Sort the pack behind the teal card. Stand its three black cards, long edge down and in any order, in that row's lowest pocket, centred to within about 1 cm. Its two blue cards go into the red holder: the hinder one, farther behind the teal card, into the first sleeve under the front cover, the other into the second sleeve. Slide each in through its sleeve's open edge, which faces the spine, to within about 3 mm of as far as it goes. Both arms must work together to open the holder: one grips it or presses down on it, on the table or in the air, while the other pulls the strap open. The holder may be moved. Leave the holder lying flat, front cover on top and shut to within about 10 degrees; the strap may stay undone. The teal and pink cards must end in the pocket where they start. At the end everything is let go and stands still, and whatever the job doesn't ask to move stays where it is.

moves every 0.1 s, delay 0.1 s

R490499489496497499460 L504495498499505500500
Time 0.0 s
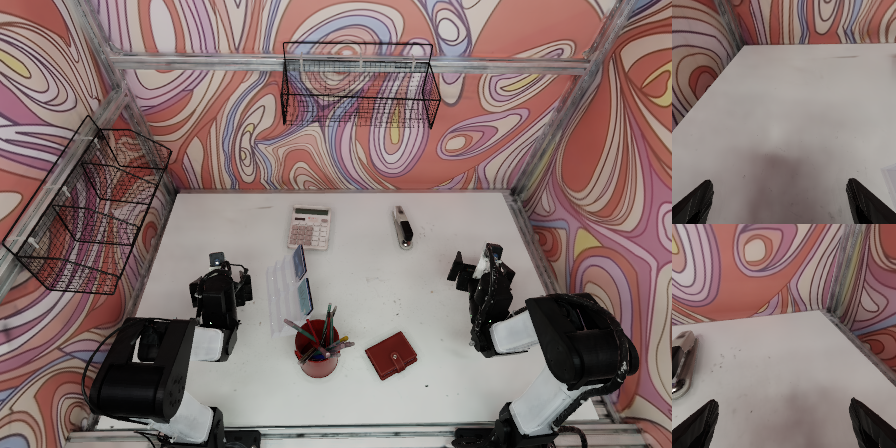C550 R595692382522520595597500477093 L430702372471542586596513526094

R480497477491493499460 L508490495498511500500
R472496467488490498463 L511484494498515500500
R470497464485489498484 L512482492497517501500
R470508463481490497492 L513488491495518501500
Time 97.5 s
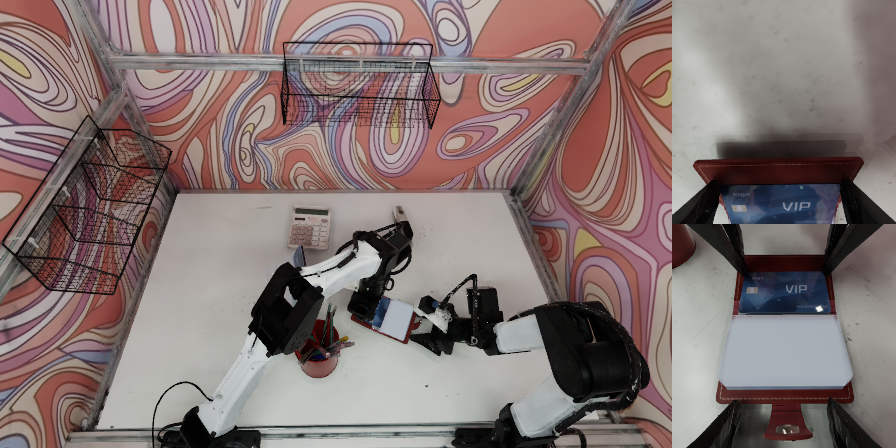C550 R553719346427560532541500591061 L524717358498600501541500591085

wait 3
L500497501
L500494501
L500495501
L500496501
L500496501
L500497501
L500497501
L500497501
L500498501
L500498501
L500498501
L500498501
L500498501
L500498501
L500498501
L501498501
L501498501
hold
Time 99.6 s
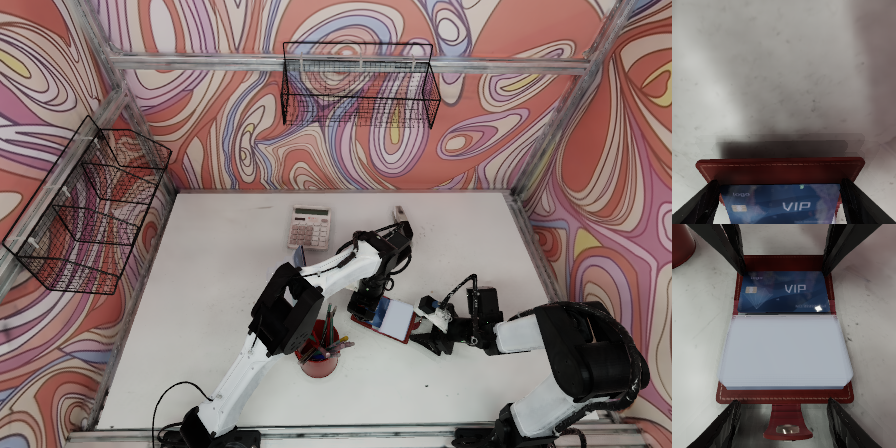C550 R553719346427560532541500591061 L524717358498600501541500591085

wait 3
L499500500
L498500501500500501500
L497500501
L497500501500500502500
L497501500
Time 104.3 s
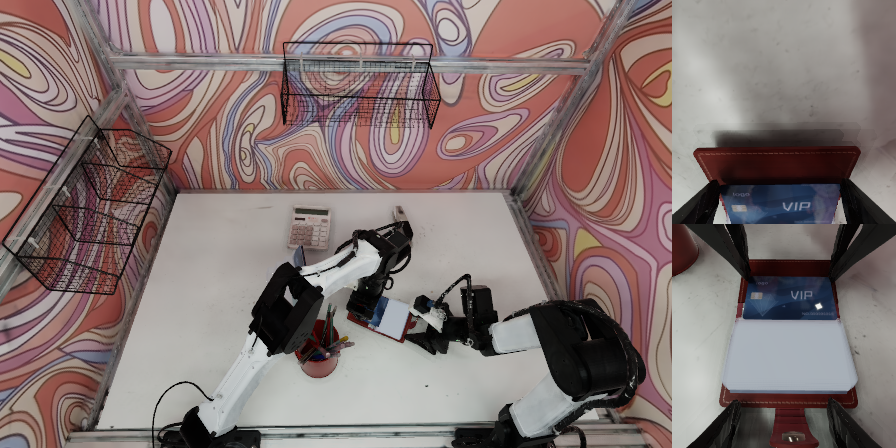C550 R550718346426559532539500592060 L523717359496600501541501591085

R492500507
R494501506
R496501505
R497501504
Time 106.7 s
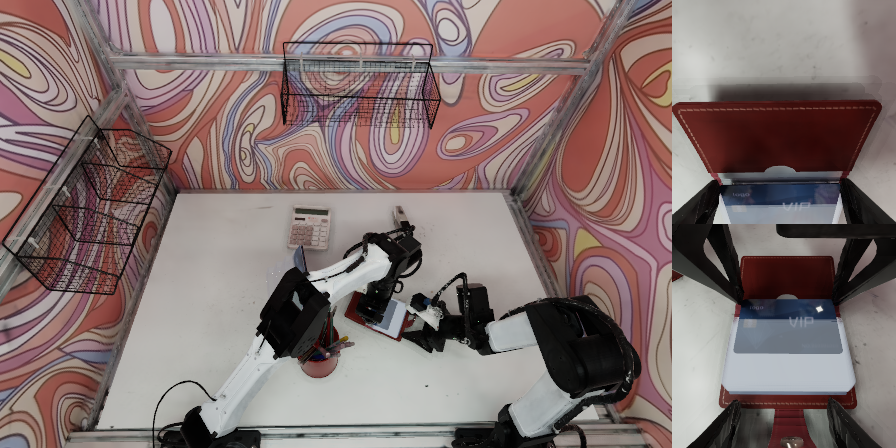C550 R548718347426559532540501592060 L528716356496600501541501591085

R498501502 L510503497
R498501502 L509503497
R498501502 L508503498
R499501502 L505502499
R499501502 L502501501
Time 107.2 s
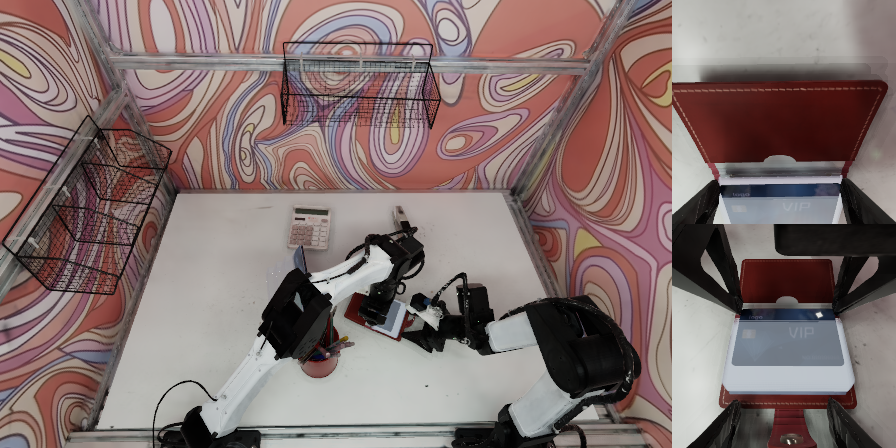C550 R548718347426559532540501592060 L531717355498600500541501591085

R499501502
R499501502
R499501502
R499501502
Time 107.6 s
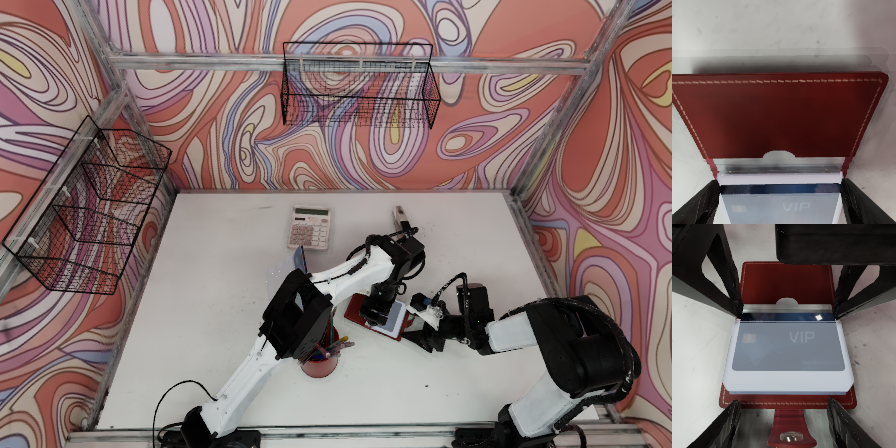C550 R548718347426559532540501592060 L531717355499600500541501591085

R499501502 L498500501
R499501502 L498500501
R499501502 L498500501
R499501502 L498500501
R499501502
R499501502
R499501502
R499501502
R499501502
R499501502
R499501502
R506496499499501499500 L499500500500500501514
R514491497 L499500500500500501510
R524483493497503500500 L499493500500504501507
R530474492496504502500 L499487500500507501500
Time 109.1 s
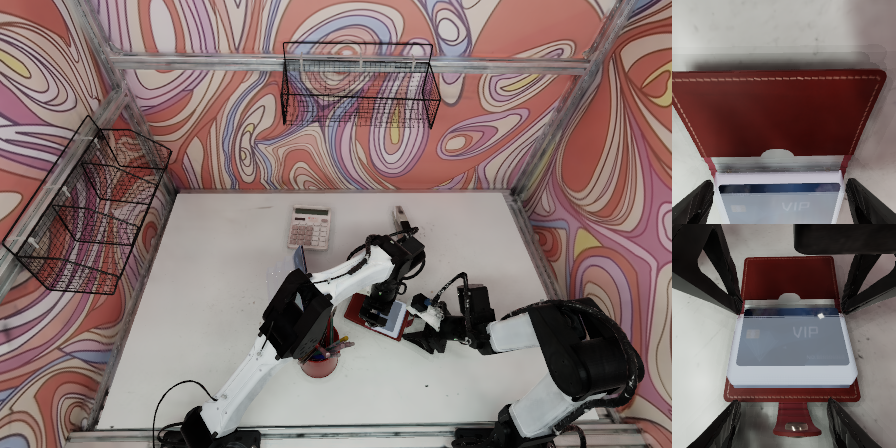C550 R550718346427561531541502591060 L532717355500600500541500591093

R522476493491506506500 L500486501500515501500
R511482494485507509500 L500489501500521501500
R502489498481509512500 L499494500499526502500
R500490501480512513500 L498498499498528503500
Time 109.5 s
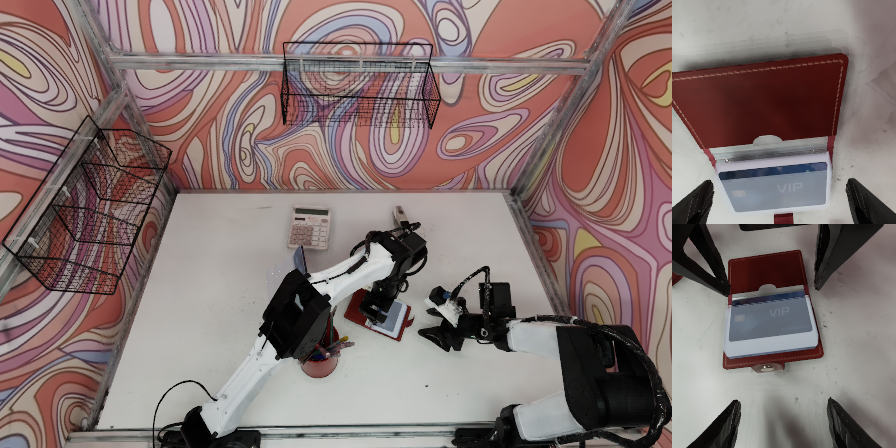C550 R558713346430563534550510586060 L533714356501600501552498586093

R499489504479514514500 L499498499499529503500
R500490507479516514500 L499497499499529502500
R500489508479517514500 L499496499499529502500
R500489509479517515500 L500495501499530501500
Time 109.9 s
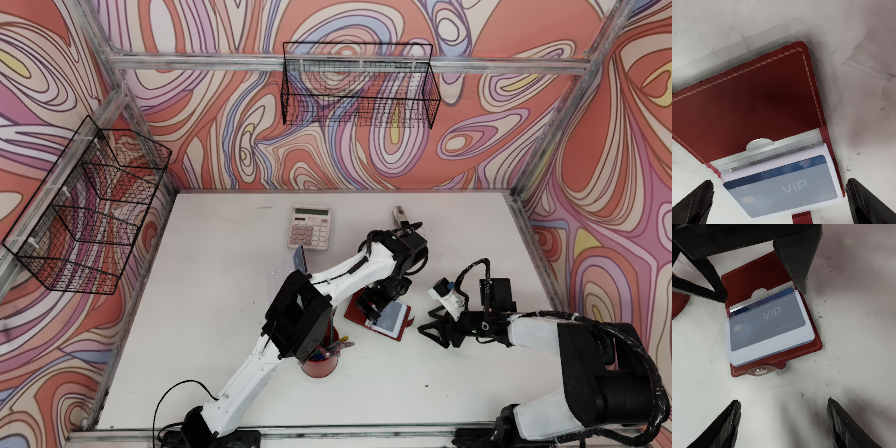C550 R559712346429563531560532573060 L533714357500600500572500570093

R500488509479517515500 L500496500499530501500
R500488510479517515500 L500497498499530502500
R500488510480517514500 L500497495499530502500
R500488510480517514500 L500497495499530501500
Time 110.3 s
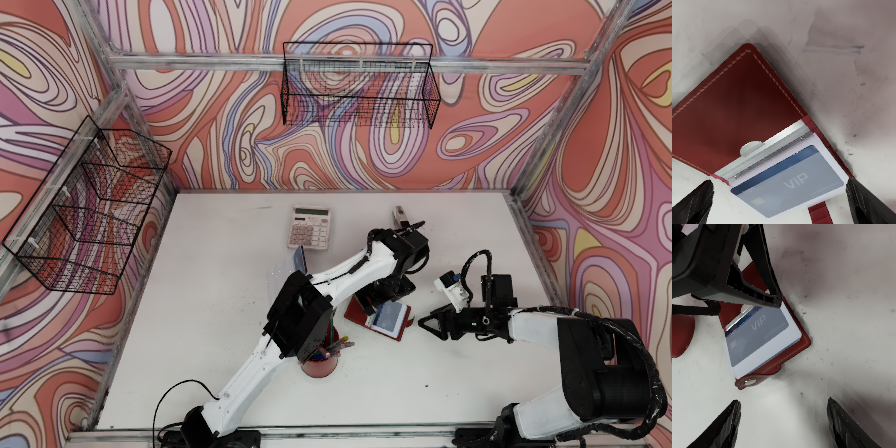C550 R559712348428563530567552553060 L533713357500600500588500548093

R500489511480517514500 L499497492499530501500
R501489511480517515500 L498498489499530501500
R501489511480517515500 L499497486499531501500
R501488511480517514500 L502491487501531499500
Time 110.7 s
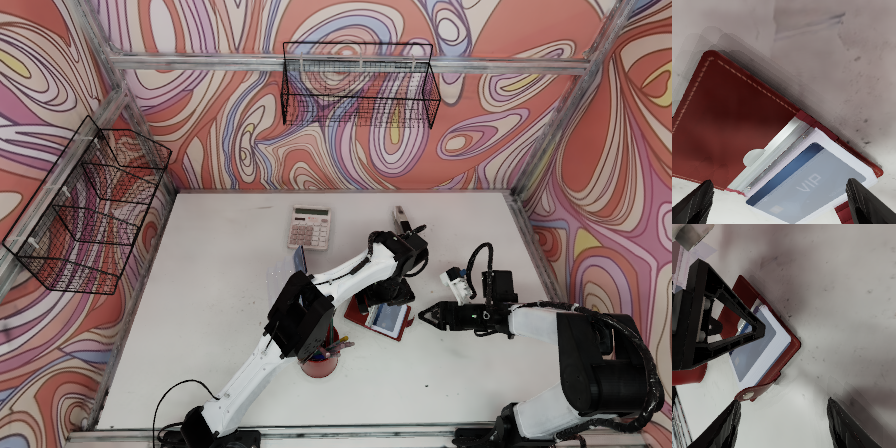C550 R560711350428562530569567528060 L532716355498600498597503523093

R499488509486512511500 L503486487501531498500
R499489507492507509500 L502486486501531498500
R499490505497503506500 L504487486501531498500
R499491505500501505500 L504488486501530498500
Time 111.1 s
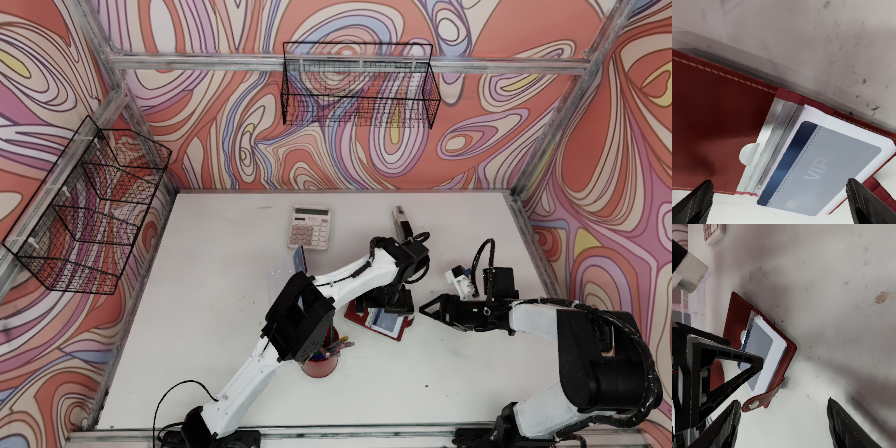C550 R560711351427562530567574509060 L532717352497600498600503496093

R499491506501500504500 L505487490502523497500
R499490506502500504500 L506487491502518497500
R499492505502500503500 L508488491502515497500
R499495502502500502500 L509489489501514497500
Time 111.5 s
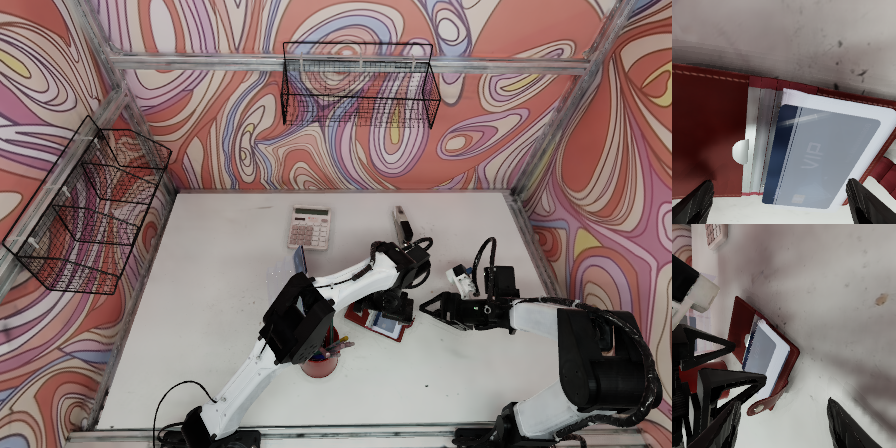C550 R560710352426561530565576507060 L532717350497600499597503477093

R499497501 L509490486500514498500
R500498502 L509491484500513498500
R500498502 L509492483499512498500
L507492485499510499500
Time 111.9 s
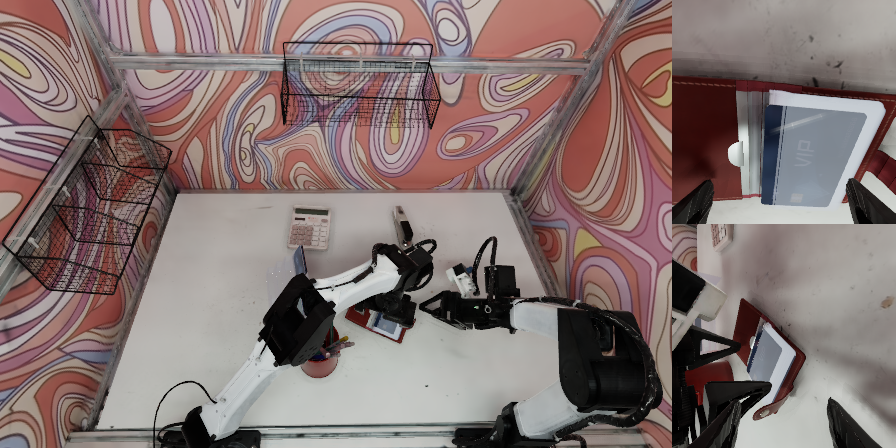C550 R560709352425559530563577508060 L533717348498600500594502467093

L505491491499506498500
L502489497500503498500
L501489498
L501489499
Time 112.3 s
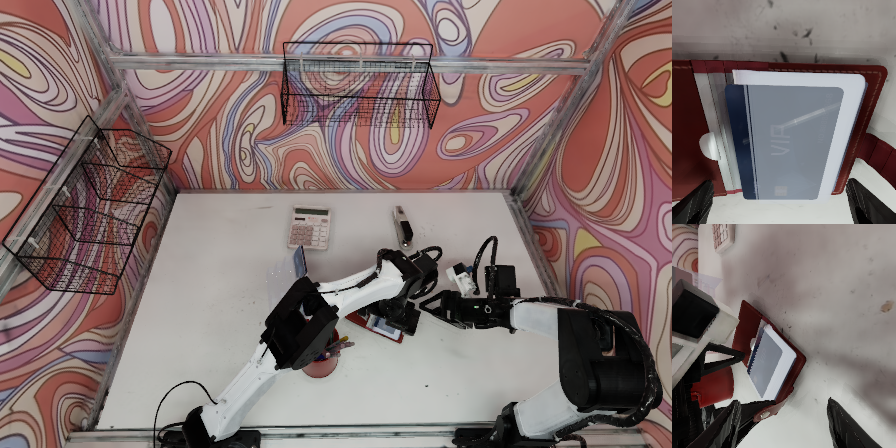C550 R560708353425558531563577508060 L535717345498600499592502461093

L501489499
L501489499
L501490499
L501490500
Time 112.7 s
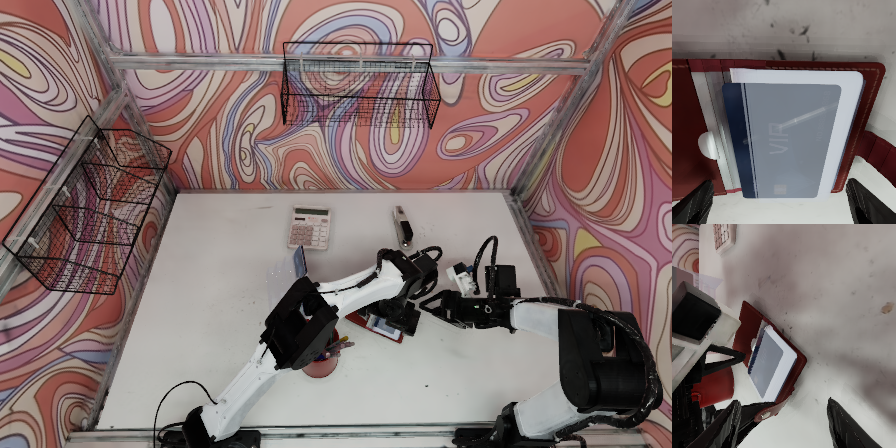C550 R560708353425558531563577509060 L535717345498600499592501460093

L500493500
R500502499 L500497500
hold
R501502499 L500502500
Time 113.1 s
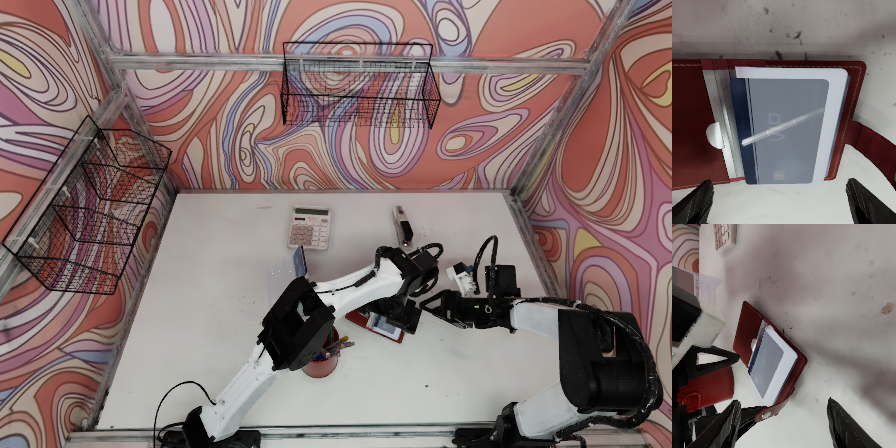C550 R560708353425558532563577509060 L535714345500600500592500460093

R501502499 L500502500
R500501499 L500502500
R500501499 L500502500
L500502500
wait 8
L501504499500502501479
L502507498500503501479
L503508498500503501488
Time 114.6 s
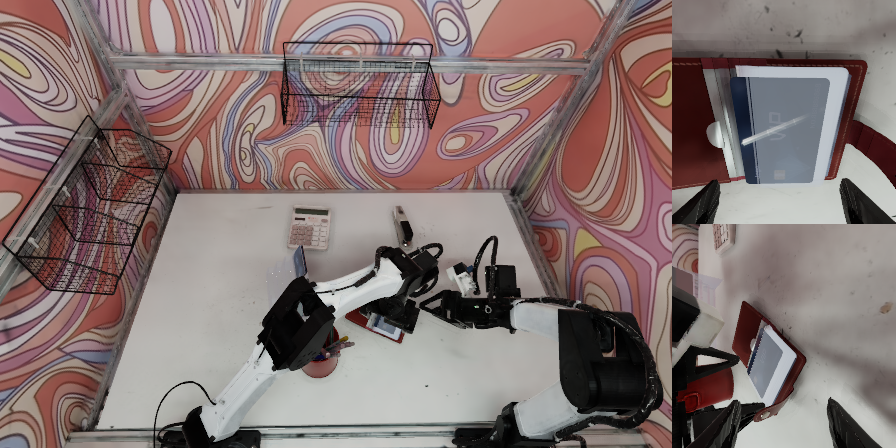C550 R560708353425559532564577508060 L535714345499600499592500460079

L502509499500503501500
L502510499
L501511499
L501511498
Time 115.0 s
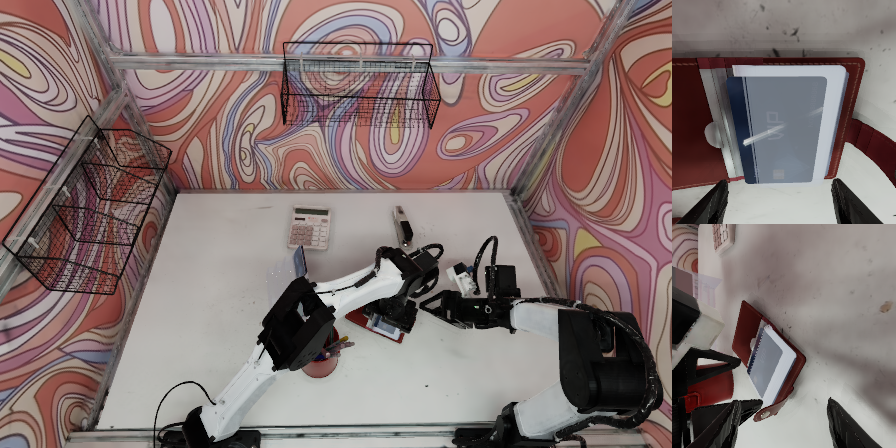C550 R560708353425559531564577508060 L535714345499600499591500459073

L501511499
L501511499
L501511499
L501511499
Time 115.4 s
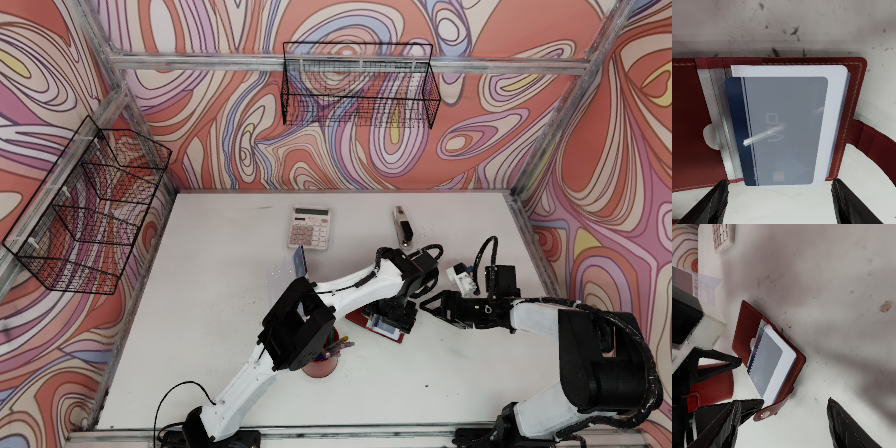C550 R560708353425559531564577508060 L535715345499600499591500459073

L501510499
L501510499
L501510499
L500508499
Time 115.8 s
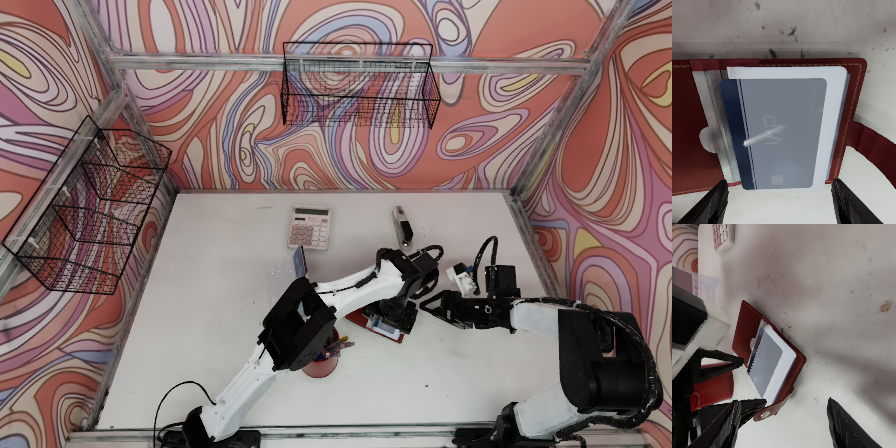C550 R560708353425559531564577508060 L536716345499600499591500458073

L499505499
hold
hold
L500498501
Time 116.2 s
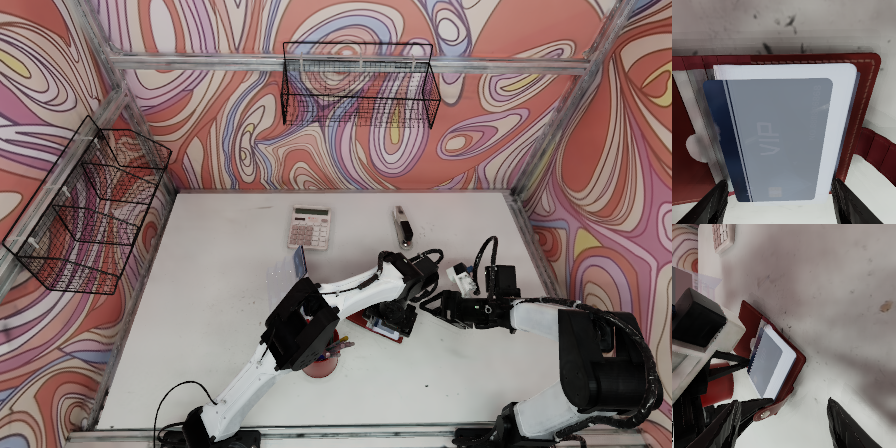C550 R560708353425559531564577508060 L535718344498600499590501457073

L500497501
L500498501
L500498501
L501498501
L501498501
L501498501
L501498501
L501498501
L501498501
L501498501
L501498501
L501498501
L501498501
L501498501
L501498501
L501498501
L501498501
L501498501
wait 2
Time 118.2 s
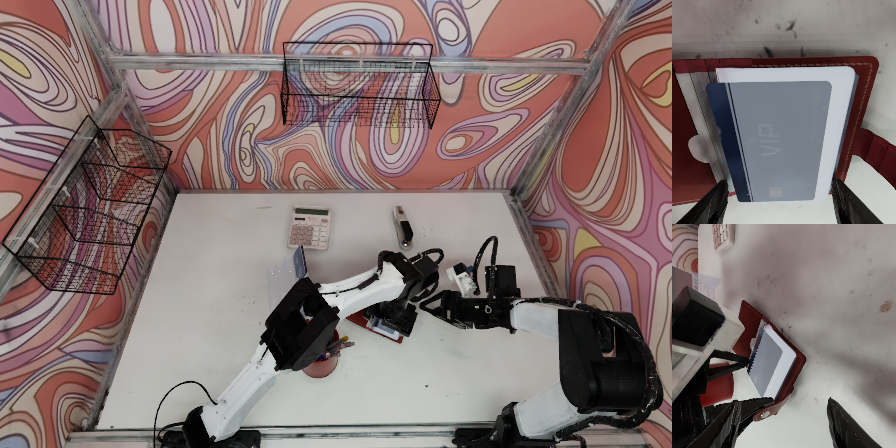C550 R560708353425559531564577508060 L536718344498600499590501457073

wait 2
L500497500
L500495500
L500496500
L499498499
L498500499
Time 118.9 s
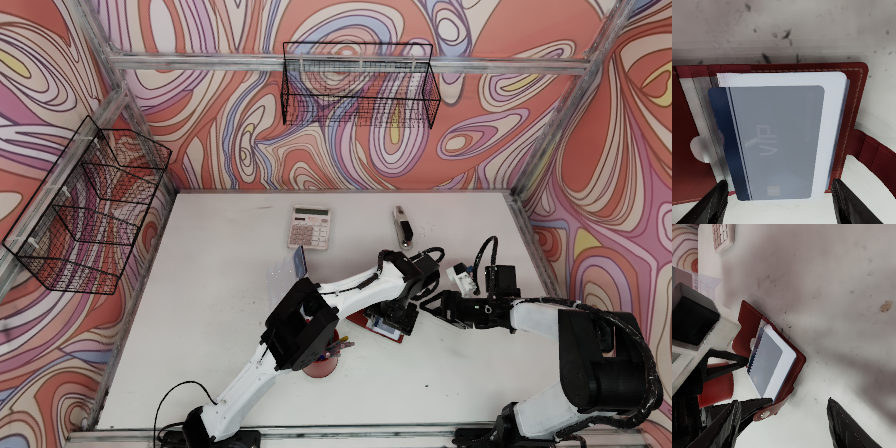C550 R560708353425559531564577508060 L536717345499600500590501457073

L498500499
L498500499
L498501499
L498501498
L498501499
L498501499
L498501499
L498501498
L498501498
L498501499
L498501499
L498501499
L499501498
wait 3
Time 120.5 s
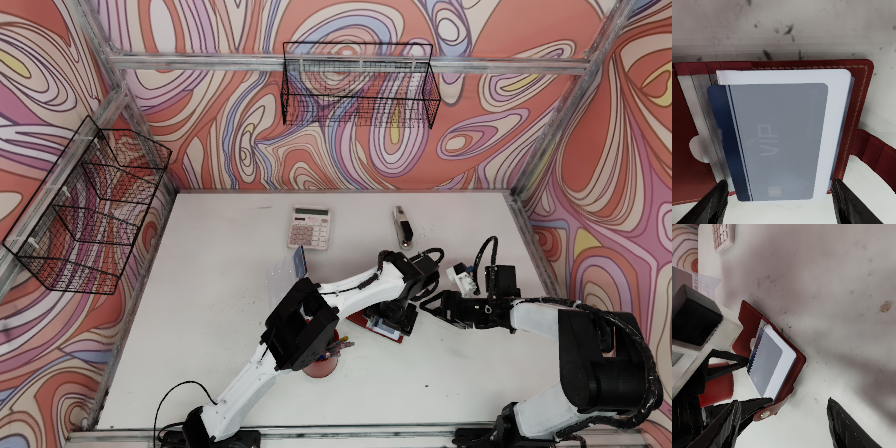C550 R560708353425559531564577508060 L536718345499600499590501457073

R500500500500500500460 L500499500500500500481
R500500500500500500460 L500499500500500500481
R500500500500500500460 L500499500500500500490
R500500500500500500479
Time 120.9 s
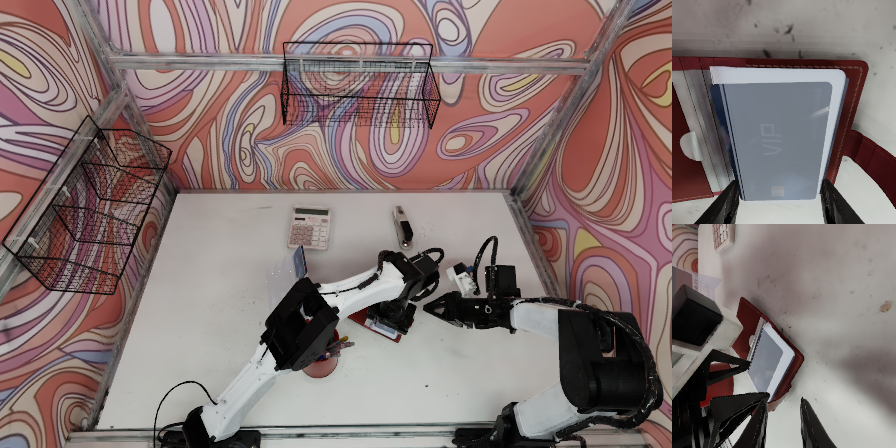C550 R560708353425559531564577508015 L536718345498600499590501457057

R500500500500499500492
hold
hold
hold
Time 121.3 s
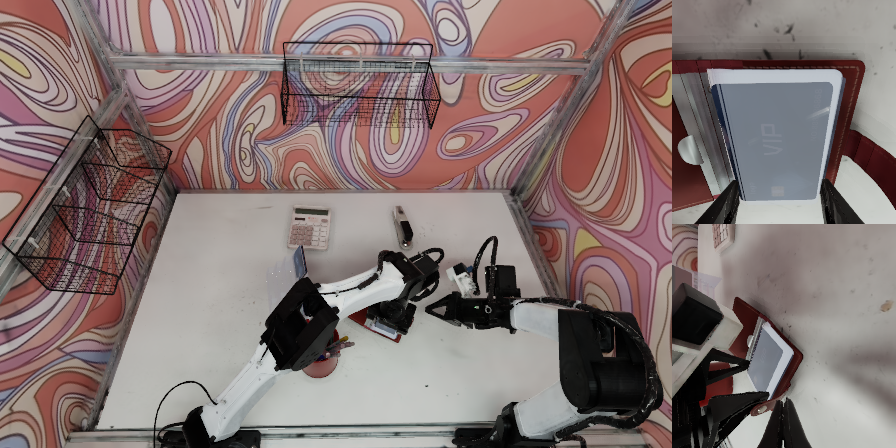C550 R560708352425559531564576509000 L536718344498600499590501457056

hold
hold
hold
hold
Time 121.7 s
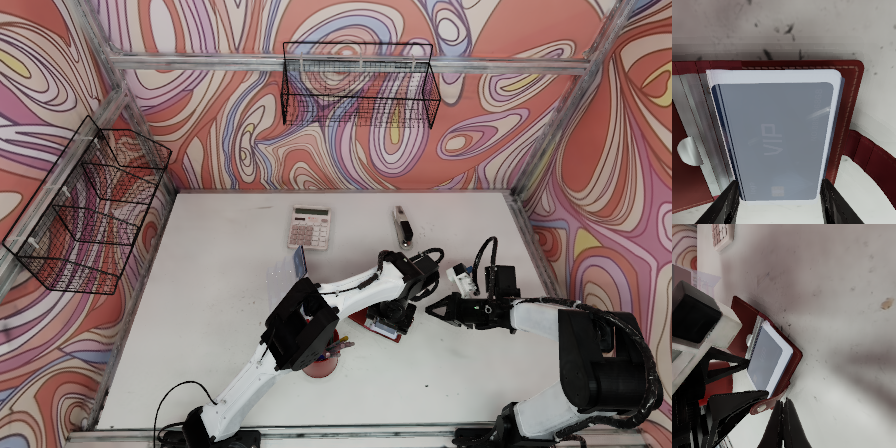C550 R560708352425559531564576509000 L536718344498600499590501457056

R495507502500501501500 L500498500496500493500
R490513503500502501500 L500496500494500486500
R491514502500503501500 L501496499493500486500
R489516500499503501500 L503495501492500483500
R491515502499504500500 L508495504493501481500
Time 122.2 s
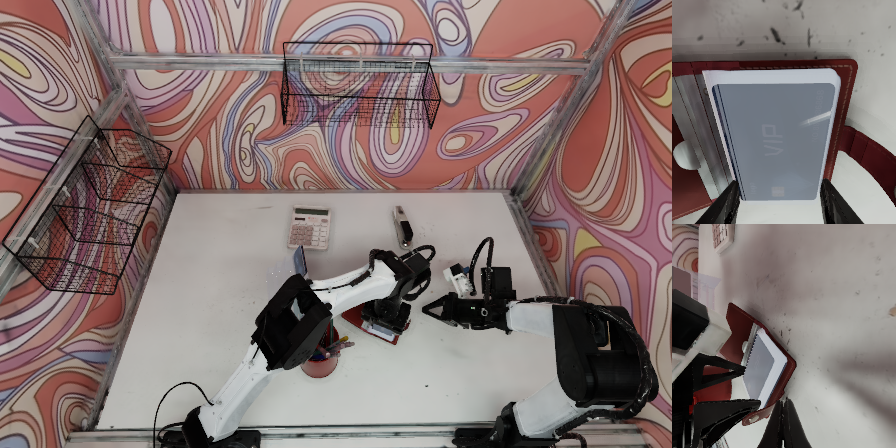C550 R558710353425558532563577509000 L534717343505600494590493458056

R491514503500504500500 L508495503494501481500
R494512502499504499500 L510495504496501484500
R495509502499503499500 L510495503496501484500
R494508503 L509495503495501483500
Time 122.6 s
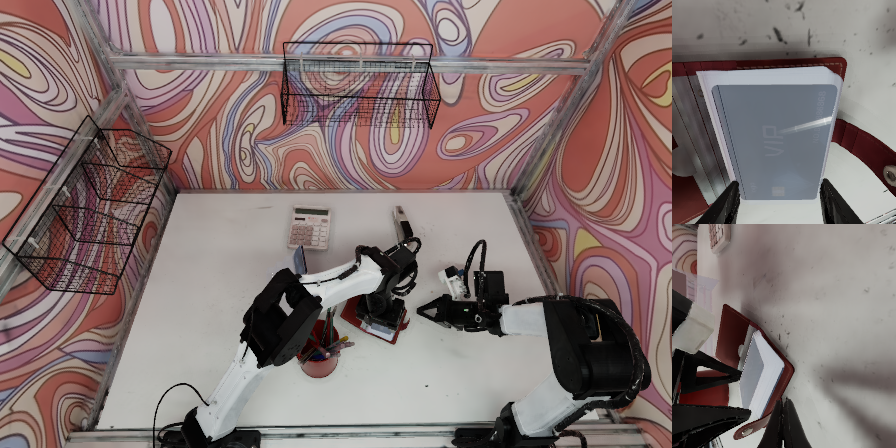C550 R556713354425557533563577508000 L533716343517598488589479459056

R493509502 L508494503494501481500
R494509502 L509494503495501483500
R496507502 L508494503493501480500
R498505502 L507493504492501476500
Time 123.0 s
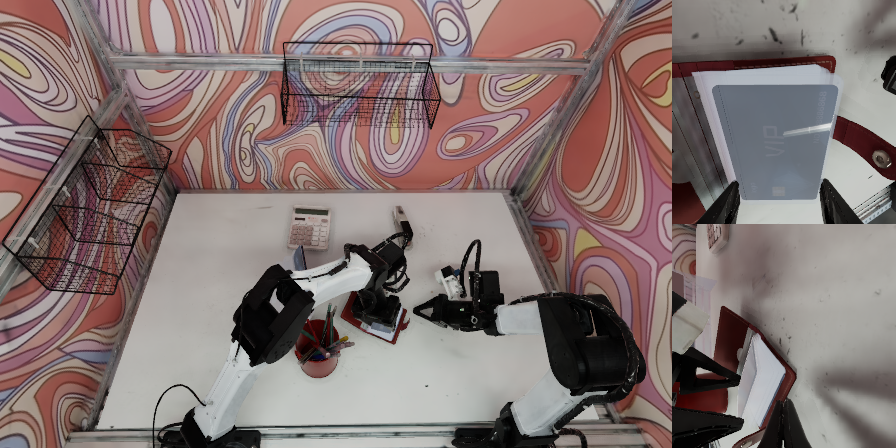C550 R554714354425558533563577508000 L533715343529594482586466462056

R499505501 L508493504494501479500
R500505500 L508494503496501485500
R500505500 L509496503499501490500
R500505499 L509496502500501492500
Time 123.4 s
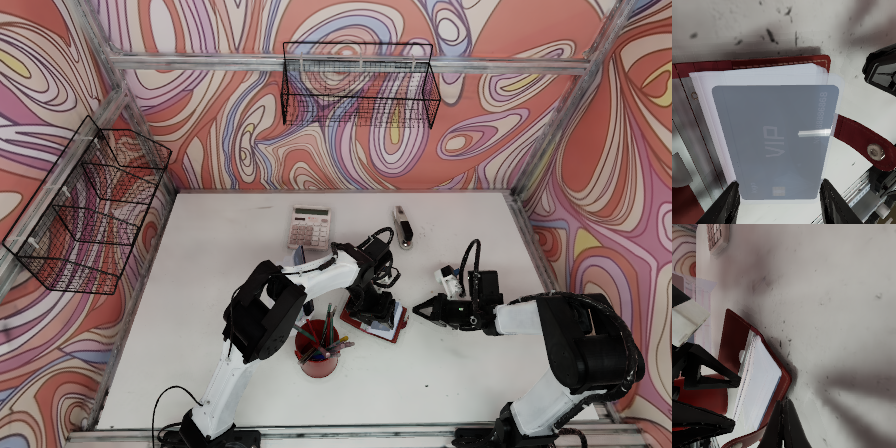C550 R554714355425557533563577508000 L533715344541588476581453465056

R500505499 L508497503501501493500
R500504498 L508497503501501494500
R500503498 L507497503501501494500
R500502497 L506497503501501496500
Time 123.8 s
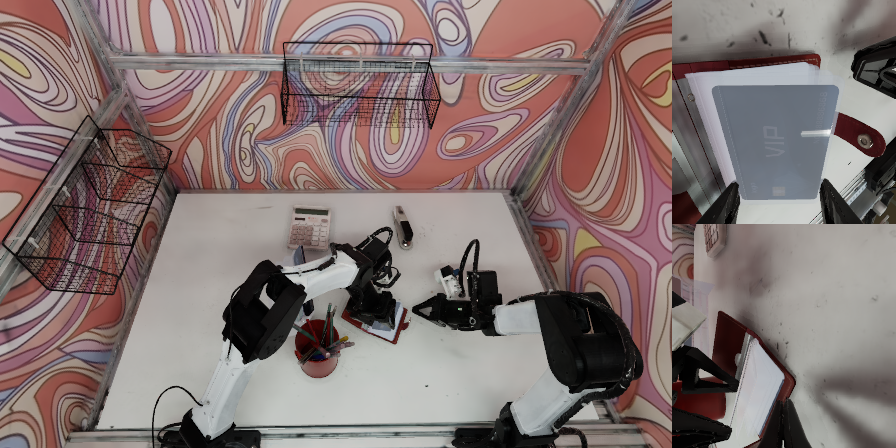C550 R553715355426558534563577507000 L534714344544586476579450465056

L503498502
L501498502
hold
hold
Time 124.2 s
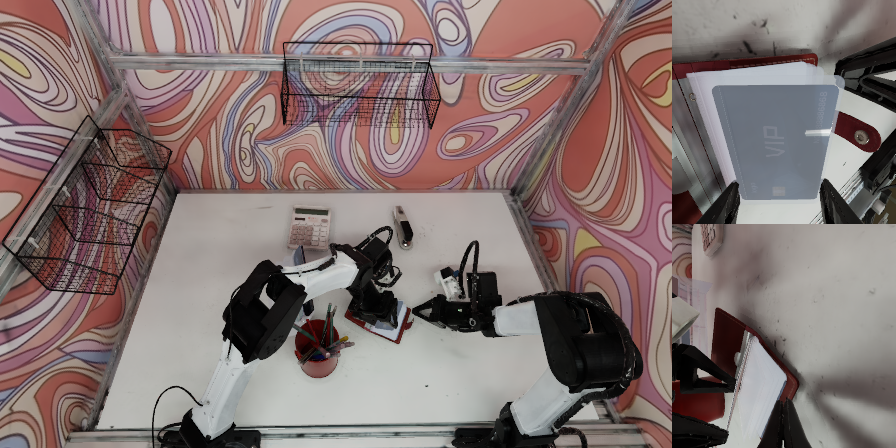C550 R554715355426558534564577506000 L535714344547585476577448464056

hold
hold
hold
hold
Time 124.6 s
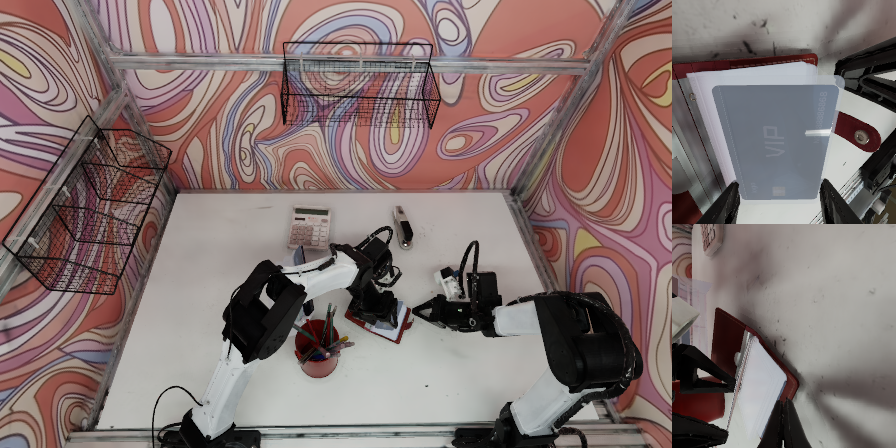C550 R554715355426558534564577506000 L535714344547585476577447464056

hold
hold
L499502499
L499502499
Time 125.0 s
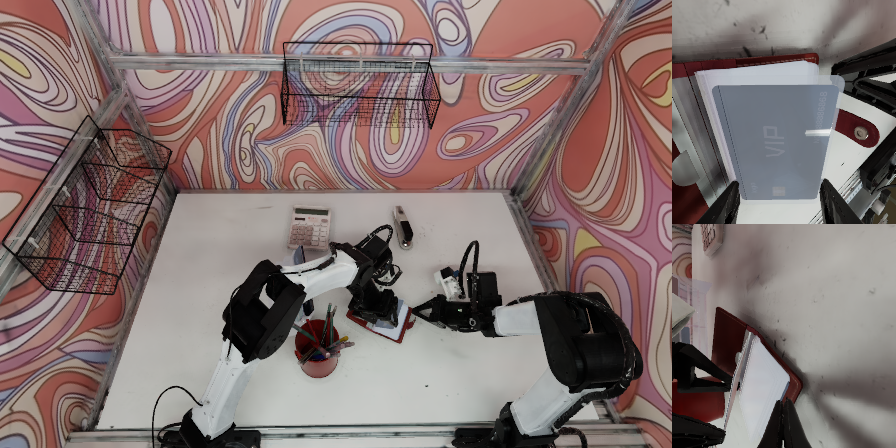C550 R554715355426558534564577506000 L535713344547585476577447464056

L499502499
R496500502 L499502499
R493500503 L499502499
R490500505 L499502499
R490501508 L499502499
R494501509 L499502499
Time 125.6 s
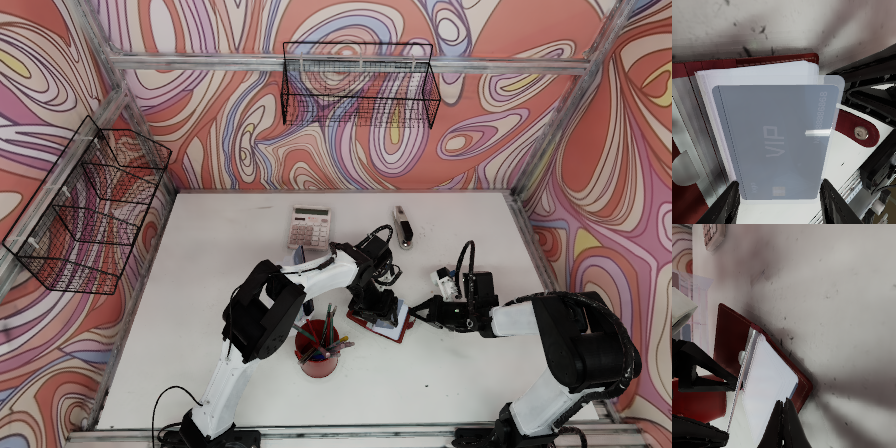C550 R551715354426558532563577507000 L535713344547585476577447464056

R495500510 L499502499
R494499512
R493498512
R492498512
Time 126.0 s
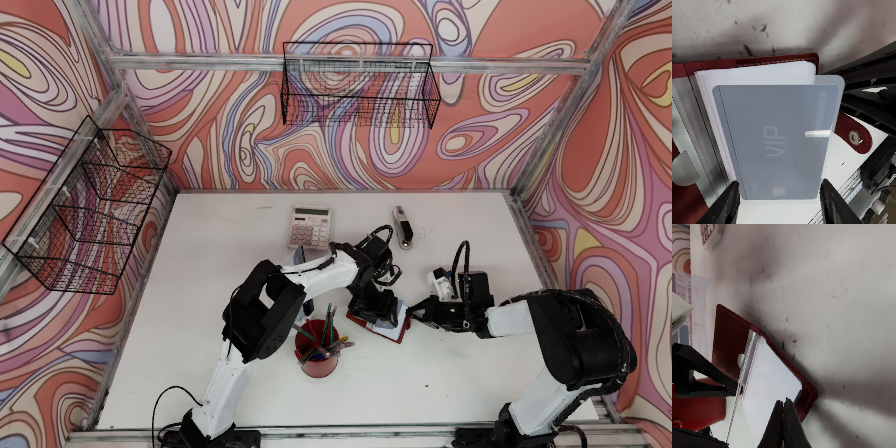C550 R549716355426559532564577506000 L535713344547585476577448464056

R493497513
R493498513
R495498511
R497498510
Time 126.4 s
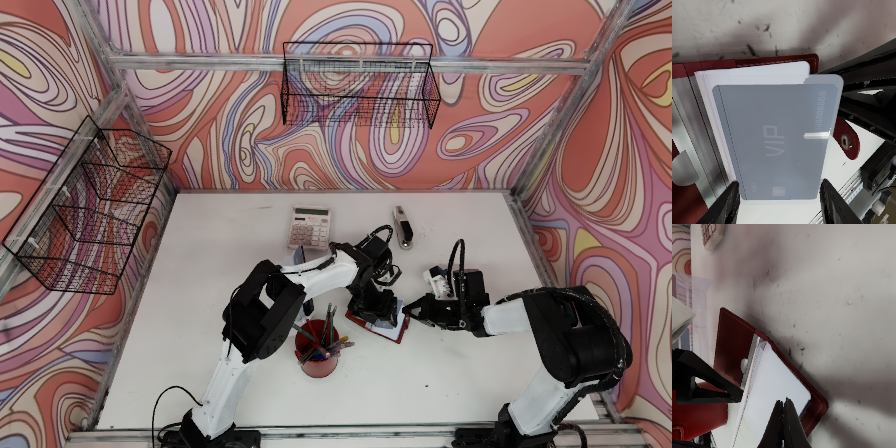C550 R547716356426559532563577506000 L535713344546585476578448464056

R499499509
R500499509
R500499509
R500498508
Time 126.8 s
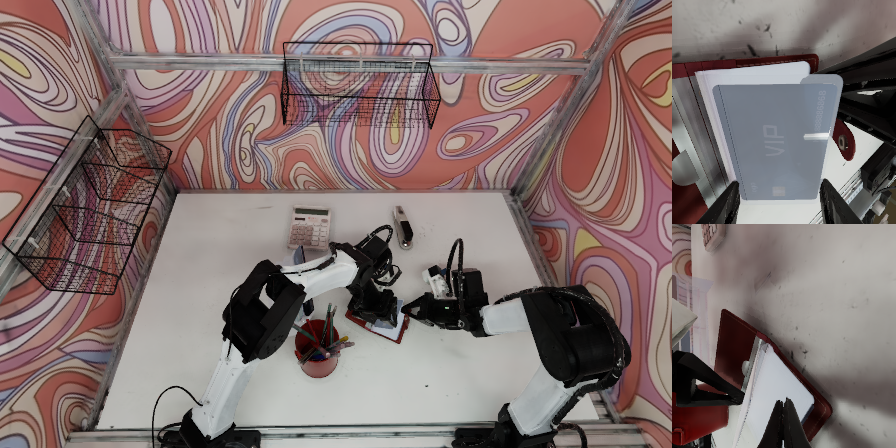C550 R546716356426559532563577506000 L535713344546585476578448464056

R500499507
R500499505
R500499503
hold
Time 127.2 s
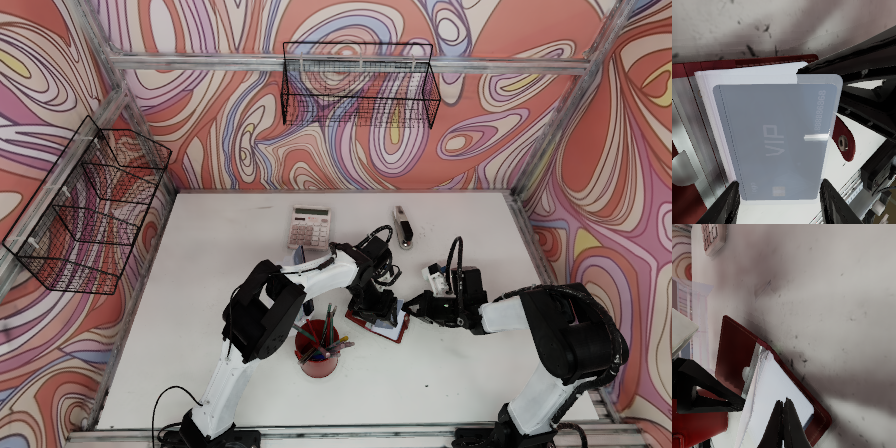C550 R546716358426559533564577506000 L535714344546585476578448464056

hold
hold
hold
L500500500500500500515
L500500500500500500515
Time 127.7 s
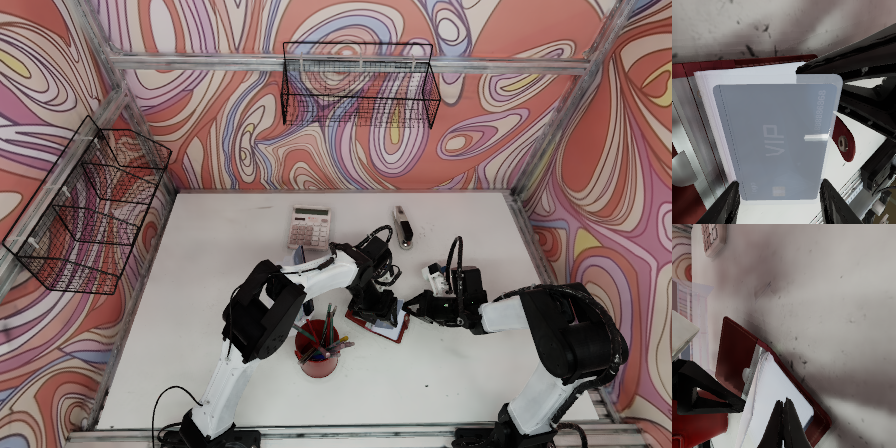C550 R546716358426559534564577506000 L535714344547585476577448464058

L500500500500500500509
hold
hold
hold
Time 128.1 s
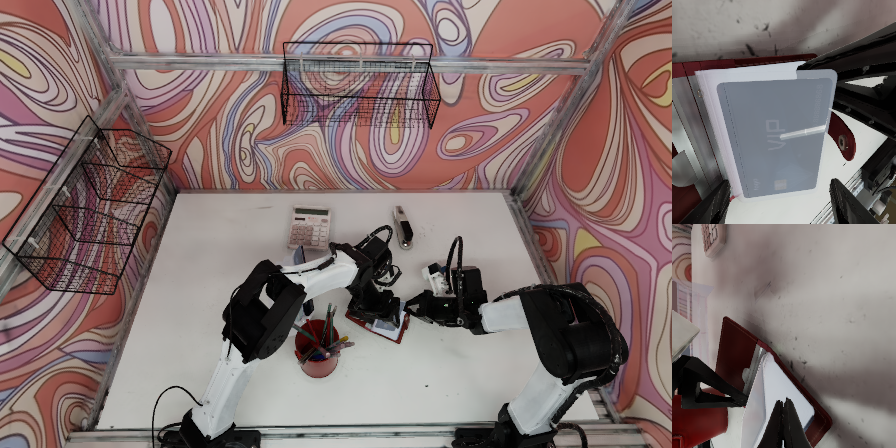C550 R546716358426559534564577506000 L535714344546585476577448464070

L494486503
L488473506
L487461506507502503500
L488448509515504504500
L492444508522506506500
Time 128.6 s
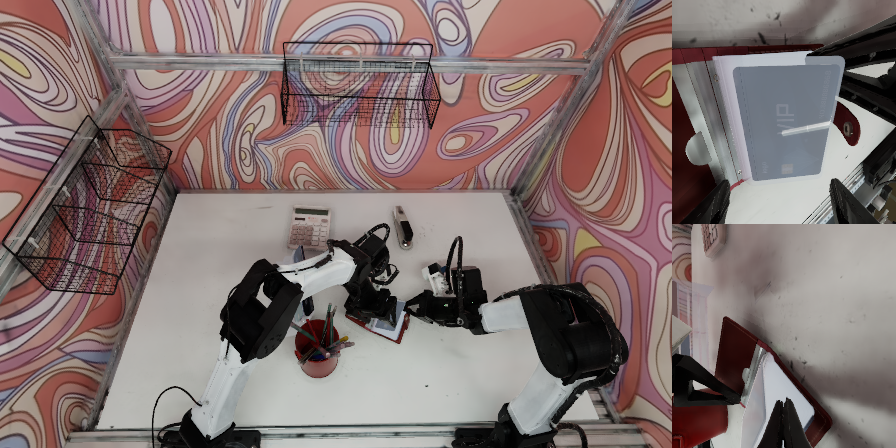C550 R546716358426559534564577506000 L532712344544586475578449464070

L493448507525507508500
R496490502501500500500 L493457504526508510500
R492480504 L490463504526508511500
R485475507 L481463508526508509500
